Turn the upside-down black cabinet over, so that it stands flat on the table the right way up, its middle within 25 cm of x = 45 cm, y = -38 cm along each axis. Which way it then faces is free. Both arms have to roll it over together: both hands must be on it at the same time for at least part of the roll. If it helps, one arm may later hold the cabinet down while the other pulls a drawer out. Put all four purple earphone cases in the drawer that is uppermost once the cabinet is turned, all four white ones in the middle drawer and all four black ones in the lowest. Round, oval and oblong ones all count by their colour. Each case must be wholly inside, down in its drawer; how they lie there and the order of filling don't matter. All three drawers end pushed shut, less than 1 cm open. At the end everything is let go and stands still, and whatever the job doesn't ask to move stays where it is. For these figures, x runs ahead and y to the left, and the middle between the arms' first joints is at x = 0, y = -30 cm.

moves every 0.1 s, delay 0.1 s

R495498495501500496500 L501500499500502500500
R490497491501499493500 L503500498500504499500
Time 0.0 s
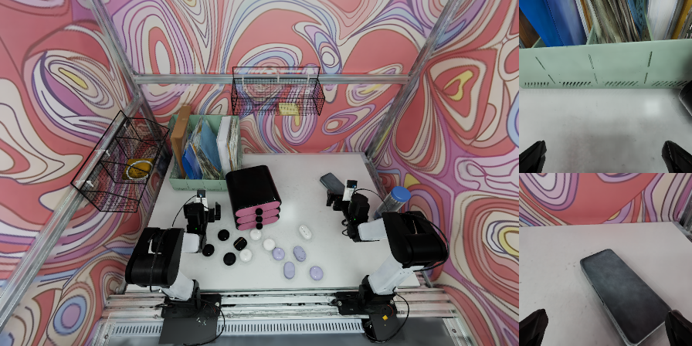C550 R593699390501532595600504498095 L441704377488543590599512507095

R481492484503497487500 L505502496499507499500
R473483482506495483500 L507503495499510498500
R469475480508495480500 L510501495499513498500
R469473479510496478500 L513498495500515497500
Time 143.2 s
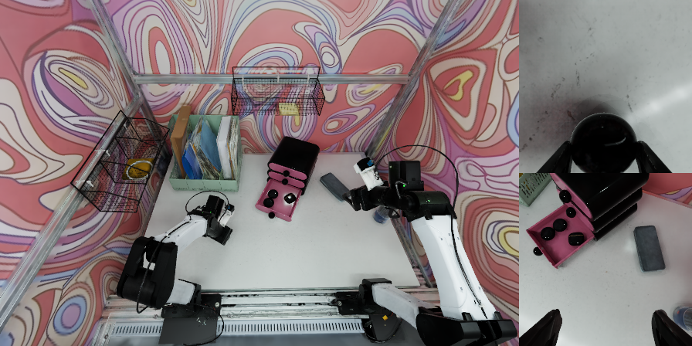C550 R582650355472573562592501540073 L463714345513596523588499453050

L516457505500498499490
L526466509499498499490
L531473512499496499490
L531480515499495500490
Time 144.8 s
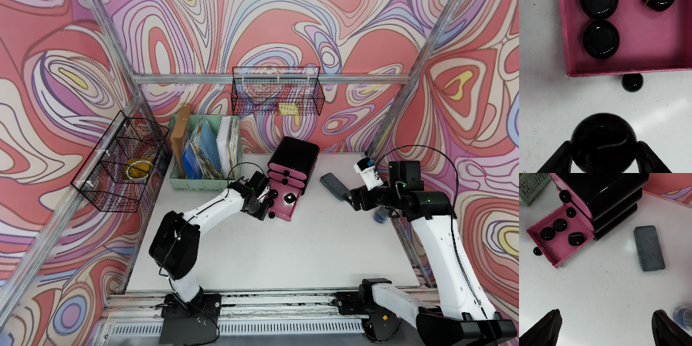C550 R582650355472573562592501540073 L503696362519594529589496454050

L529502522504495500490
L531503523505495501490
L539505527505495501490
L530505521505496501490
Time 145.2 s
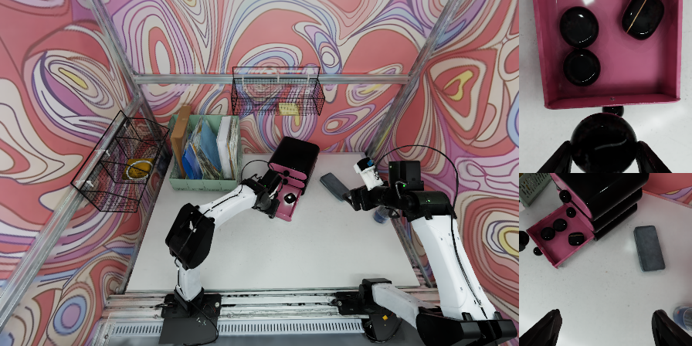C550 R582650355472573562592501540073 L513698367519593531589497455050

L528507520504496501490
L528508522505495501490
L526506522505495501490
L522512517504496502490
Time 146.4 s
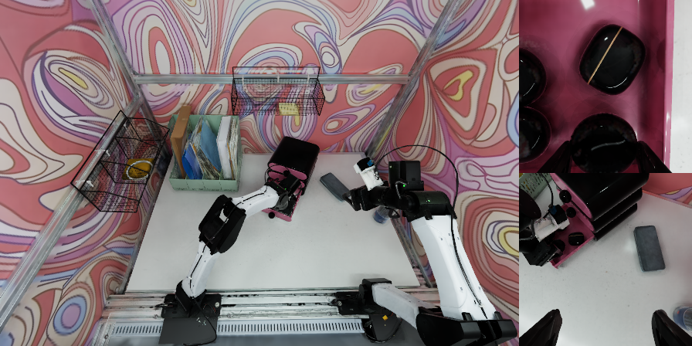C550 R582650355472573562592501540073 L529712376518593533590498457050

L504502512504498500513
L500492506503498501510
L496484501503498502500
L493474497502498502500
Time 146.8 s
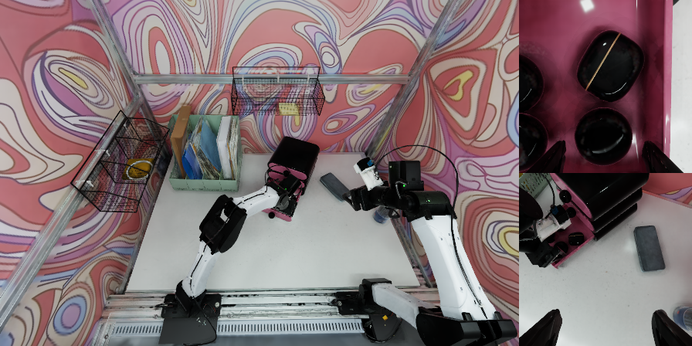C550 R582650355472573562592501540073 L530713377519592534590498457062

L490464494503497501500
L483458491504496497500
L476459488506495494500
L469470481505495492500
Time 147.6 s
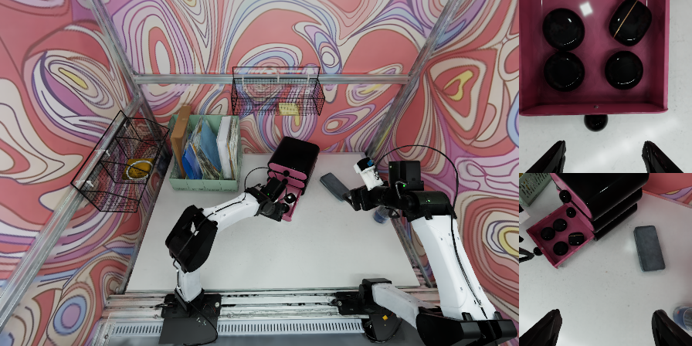C550 R582650355472573562592501540073 L515701364525590537591492459062

L500516504509499489500
L505512509510499490500
L507505512510499490500
L507498514509499492500
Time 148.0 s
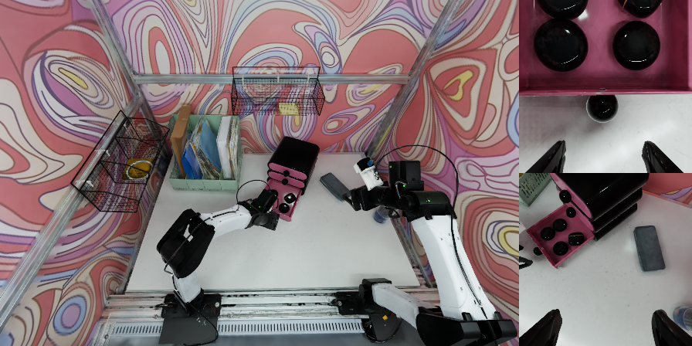C550 R582650355472573562592501540073 L512710361530587539590488459062

L506497514508499493500
L505498512507499494500
L503502509506499495500
L502505508505499496500
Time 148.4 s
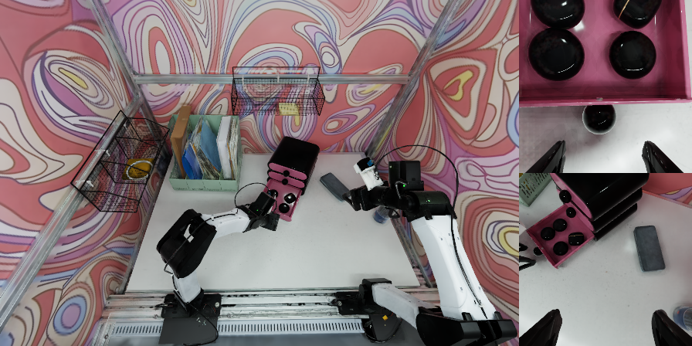C550 R582650355472573562592501540073 L514712362535583544589484458062

L502505508505499497500
L503506508504499497500
L502505508503499498500
L501505507
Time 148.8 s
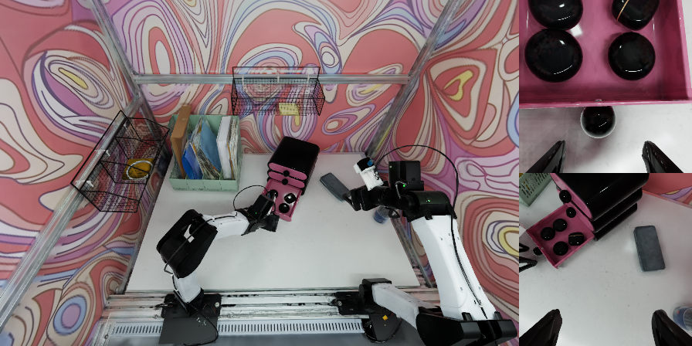C550 R582650355472573562592501540073 L514713362538580546589483457062

L500505506
L499506505
L498507504
L498507504
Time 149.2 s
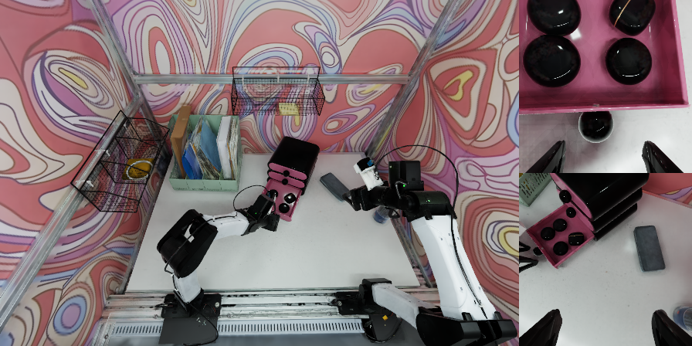C550 R582650355472573562592501540073 L515712363539579547588482457062

L498506503
L499503503
L499500502
hold
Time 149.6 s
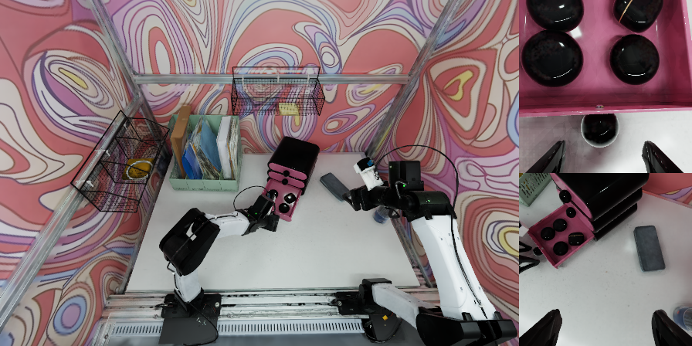C550 R582650355472573562592501540073 L514714364538580547589482457062

hold
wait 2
L503499510
L507499520
L515495533503500498500
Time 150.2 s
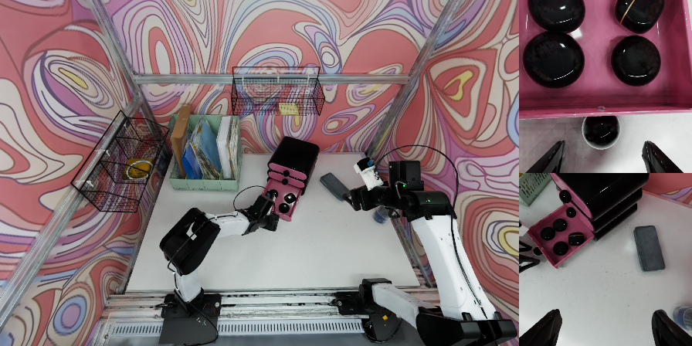C550 R582650355472573562592501540073 L514715365538580547589483458062

L521489540505501495500
L518488531505501495500
L519487531508500491500
L519486532511497488500
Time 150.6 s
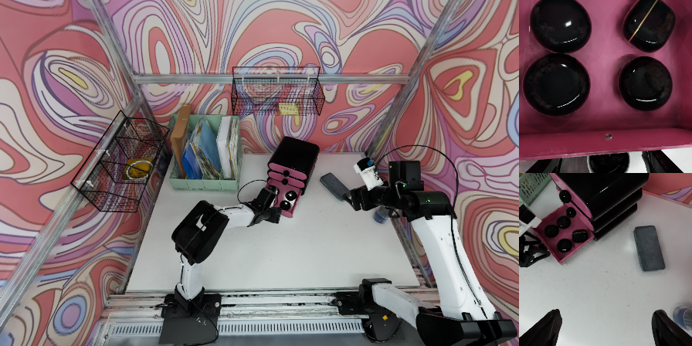C550 R582650355472573562592501540073 L518716374538578549589482459062

L520487535513496486500
L519485537515494484500
L518482538516493484500
L516479538517492483500
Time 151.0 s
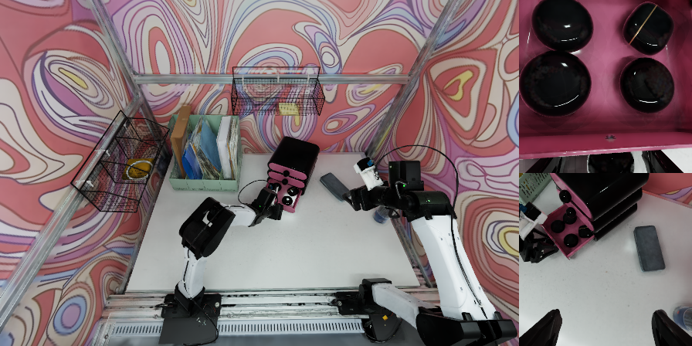C550 R582650355472573562592501540073 L521718381543571556589477460062

L515478537517491483500
L514477538517490484500
L514477536516490484500
L514477535515490484500
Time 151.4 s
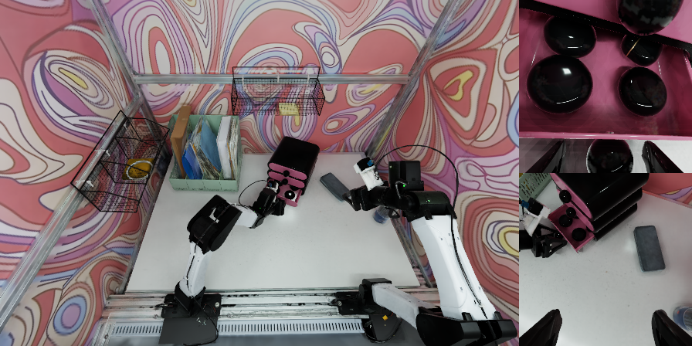C550 R582650355472573562592501540073 L525717389548557567588471462062

L514478534514490485500
L514478533513491486500
L514478533512492487500
L514479532511493488500
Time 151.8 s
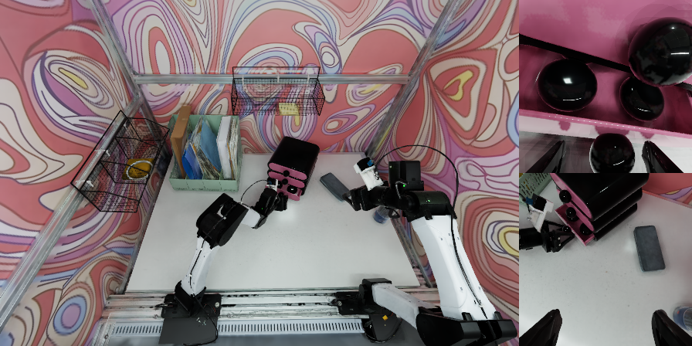C550 R582650355472573562592501540073 L528716396548546575587465465062

L512480529509494490500
L510481526508495491500
L508484521505496493500
L507487519504496495500
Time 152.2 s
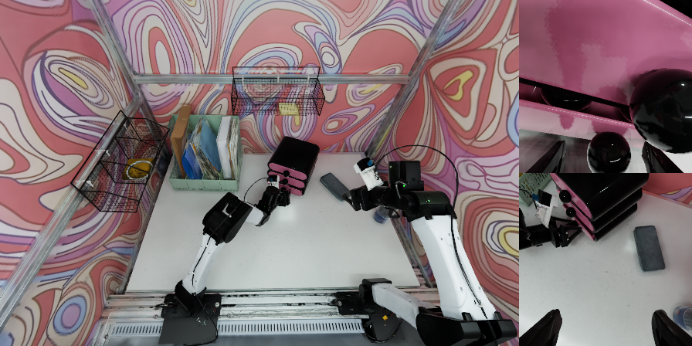C550 R582650355472573562592501540073 L532715403548538579586462467062

L505488515503497496500
L503489512503497497500
L499487501502497497500
L496483493502498498500
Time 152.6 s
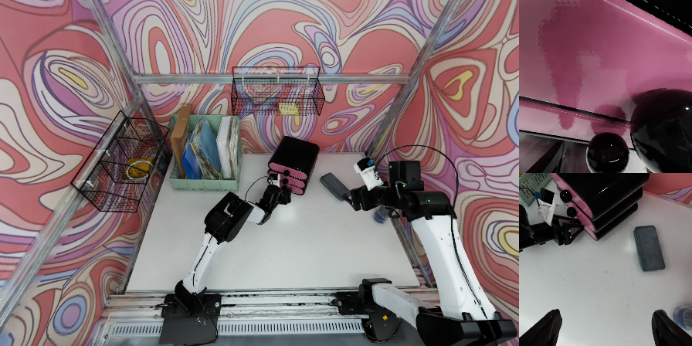C550 R582650355472573562592501540073 L533715405548537580586461467062

L492475481502498497500
L491466470502499497500
L489456466503500497500
L490447466505500496500
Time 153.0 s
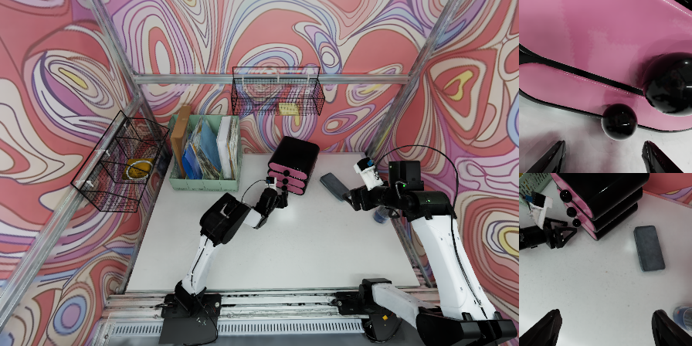C550 R582650355472573562592501540073 L527714398546540580587462469062

L494448471506501495500
L495456476505501496500
L499470487504500497500
L501480493502500497500
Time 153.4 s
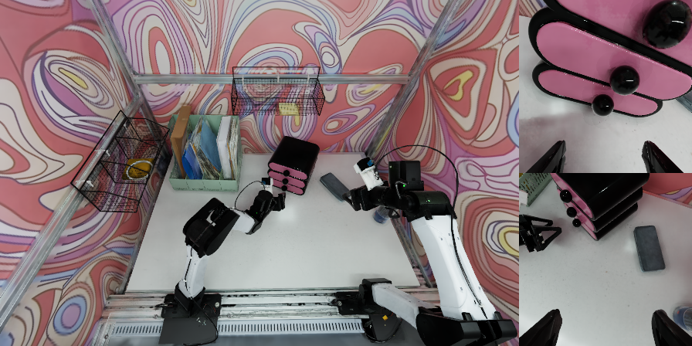C550 R582650355472573562592501540073 L523703390547537580586461468062

L504486496
L505487496
L505487497
L505486497
L504487497
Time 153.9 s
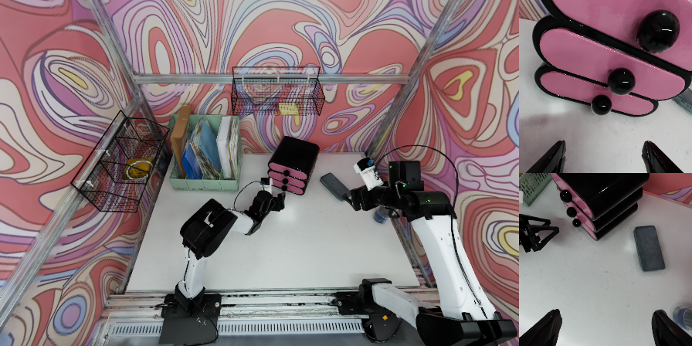C550 R582650355472573562592501540073 L523702389547536580586460467062

L502490499
L500496500
hold
L500502500
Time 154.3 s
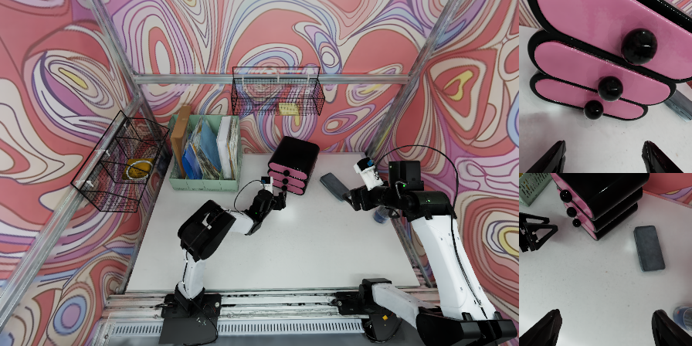C550 R582650355472573562592501540073 L524698388548534581585459467062

L500502500
hold
hold
hold
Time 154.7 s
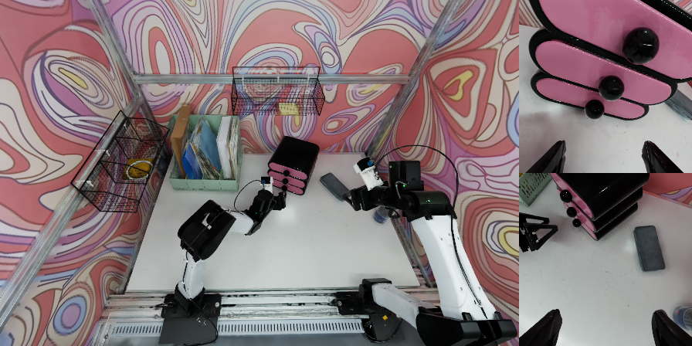C550 R582650355472573562592501540073 L524698388548534581585459467062

hold
hold
hold
hold
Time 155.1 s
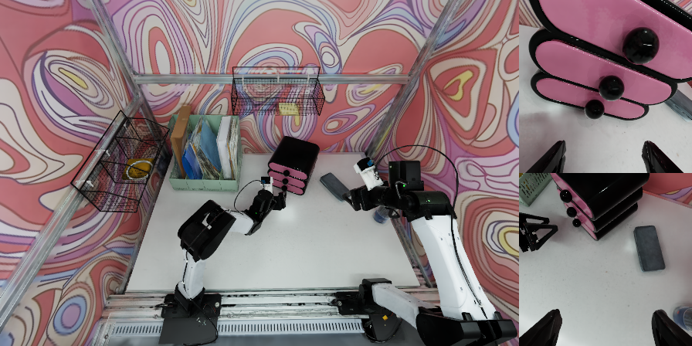C550 R582650355472573562592501540073 L524698388548534581585459467062

hold
hold
hold
hold
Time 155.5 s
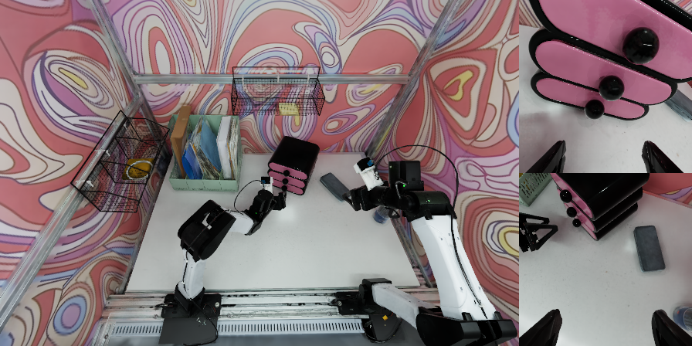C550 R582650355472573562592501540073 L524698388548534581585459467062

done
